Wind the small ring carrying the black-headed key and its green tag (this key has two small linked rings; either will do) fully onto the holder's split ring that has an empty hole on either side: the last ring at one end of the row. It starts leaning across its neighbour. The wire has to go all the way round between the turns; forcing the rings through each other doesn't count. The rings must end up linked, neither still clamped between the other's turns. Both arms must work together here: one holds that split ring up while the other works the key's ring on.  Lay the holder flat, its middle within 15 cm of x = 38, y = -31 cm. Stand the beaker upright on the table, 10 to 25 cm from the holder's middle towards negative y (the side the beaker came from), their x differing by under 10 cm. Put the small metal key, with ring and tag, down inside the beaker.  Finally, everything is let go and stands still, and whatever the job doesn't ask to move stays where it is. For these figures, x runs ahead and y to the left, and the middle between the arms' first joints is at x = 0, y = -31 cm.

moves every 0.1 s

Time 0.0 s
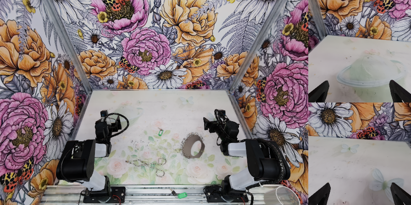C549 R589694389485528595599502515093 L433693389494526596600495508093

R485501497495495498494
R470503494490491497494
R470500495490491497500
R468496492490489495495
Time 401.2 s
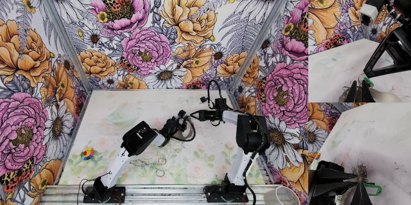C549 R559700397417545533556564553001 L554701396570506571571499430009

R502499503
R502498503
R502498503
R502498503
R502498503
R502498503
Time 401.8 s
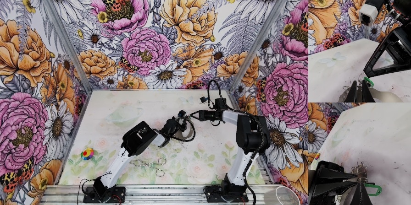C549 R560700397417545533556564553001 L554701396570506571571499430009

R502498503
R501498503
R501498502
R501499502
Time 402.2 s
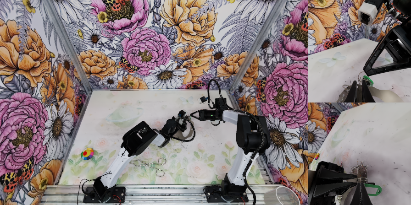C549 R560700397417546533556563553001 L554701396570506571571499430009

R501499502
R501499502
R501499502
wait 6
L501500501496500505500
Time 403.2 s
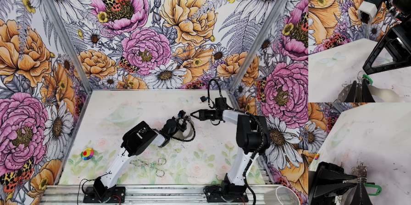C549 R560699398418546533556563553001 L554701396570507571571499430009

L501500501492500509500
L501499501488500512500
L502489502487499513500
L503484502486499513500
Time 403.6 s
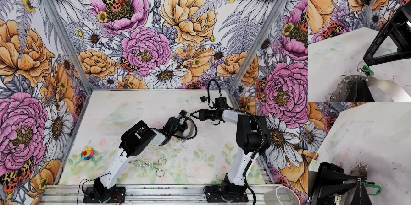C549 R560700398418546534557563553001 L554706396568524569571500430009

L502485502486500514500
L502485501486500514500
L500486499486500514500
L499487499485500514500
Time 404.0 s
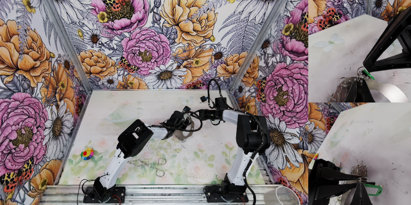C549 R560699398418546534557563553001 L555706397563542565571501430009

L498487497485500514500
L497487496489500510500
L496488496493500506500
L496488495496500503500
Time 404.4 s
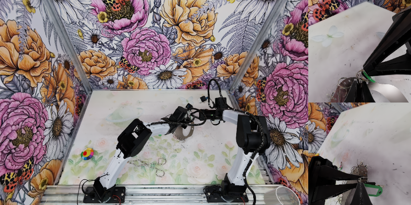C549 R560699398418546534557563553001 L555705397559554561572501430009

L497487496497500502500
L497487497
L498486498
L498486498
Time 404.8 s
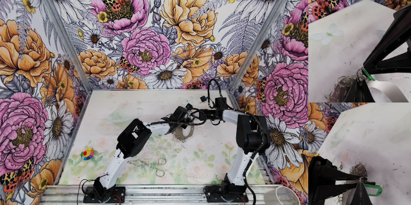C549 R560699398418546534557563553001 L555706397558555560572501430009

L499485498
L499485498
L499485498
L499485498
L499485498
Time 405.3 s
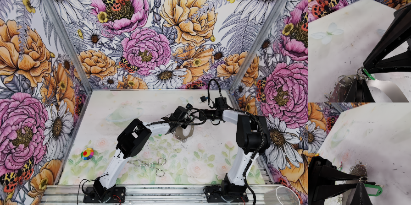C549 R560699398418546534557563553001 L554706396557557559572501430009

L499485499
L501485500
L502485502502500497500
L503485503503500497500
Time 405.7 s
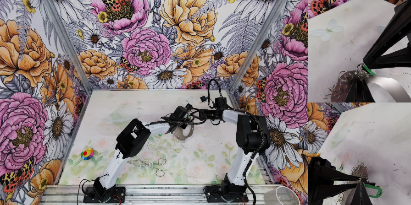C549 R560699398417545533556563554001 L554706396556559558572501430009

L504485503503500496500
L504485503503500496500
L504485503503500496500
L504485503503500497500
L504485503503500497500
L504485503503501497500
L504485503503500497500
L504485503503500497500
L504485503503500497500
L503485503503500497500
L504485503503500497500
L503486503503500497500
L503488503503500497500
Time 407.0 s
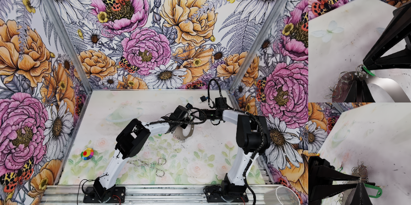C549 R560699398417545534556563554001 L554705396556559558572500430009

L503489503503500497500
L503489503503500497500
L503489503503500497500
L503489503503500497500
L503489503502500497500
L503490503502500497500
L503490503502500498500
L503491503502500498500
L502493502
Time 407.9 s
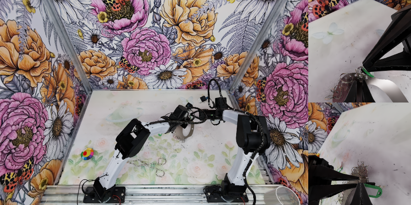C549 R560699398417545534556563554001 L554704396557558559572500430009

L502494502
L502495502
L502495502
L502495502
L502495502
L502495502
L502495502
L502496502
L501497501
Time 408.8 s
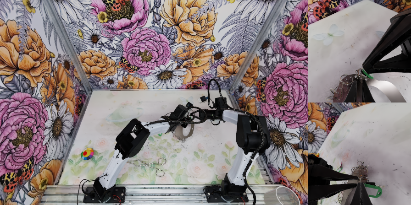C549 R560699398418545534556563553001 L554703396557557559572500430009

hold
hold
hold
hold
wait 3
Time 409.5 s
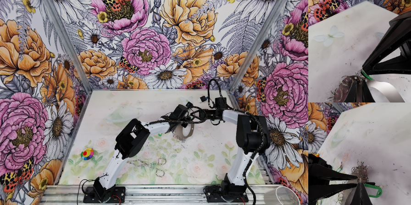C549 R560699398418545534556563553001 L555702396558556560572500430009

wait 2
R500500499502499498499 L499502500502500499500
R500500499504499496499 L499502500503500497500
R500500499506500494499 L499503499505500496500
R500499499508500493499 L498506498505500496500
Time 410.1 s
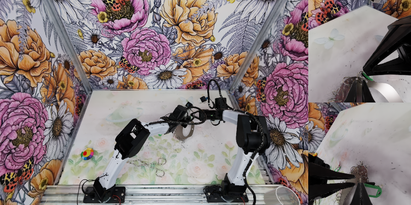C549 R560701398419548534558561553001 L555701396560552561572500430009

R499496499510499492499 L499506499505500495500
R498490501512499492499 L500504499506500495500
R498485503514498492499 L500502500506501494500
R499483503515499492499 L500503499506501495500
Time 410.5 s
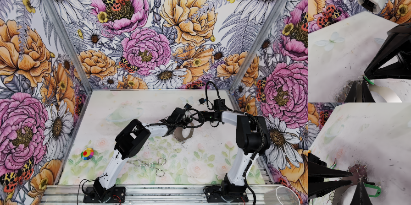C549 R560703396422552535562556555001 L555702396562545564572499430009

R499483503515499492499 L500504499506500495500
R500484503516499491499 L500505500506500495500
R499484504515499491499 L500506499506500495500
R499484504515499491499 L500509499506500496500
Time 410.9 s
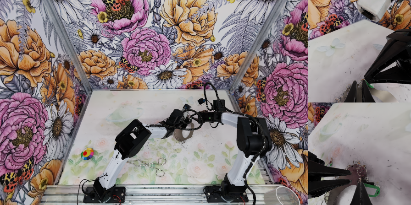C549 R560703396426555539565547559001 L555699397566536566571499430009

R500484505513499493499 L499512498504500498500
R500484504512499495499 L499515498
R500484505510499497499 L498519498
R500484504509499498499 L498521498499500503500
